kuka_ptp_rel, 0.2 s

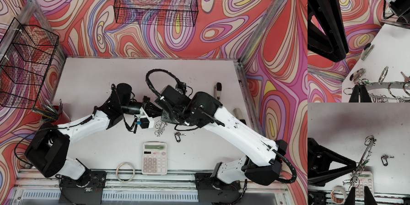R joints 59 83 96 -80 17 62, 200 -74 281, 43 17 -89, -8 -97 -22, 11. L joints -36 86 49 19 56 72, 232 -44 233, -8 -98 -17, -54 18 -82, 1. Camera -123 -5 932, 50 0 -87, 1 -100 1

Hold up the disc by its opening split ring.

R: GRIP(10.2)
L: PTP_REL {A1 0.00, A2 0.00, A3 0.00, A4 0.00, A5 0.06, A6 0.04}
L: GRIP(0.0)
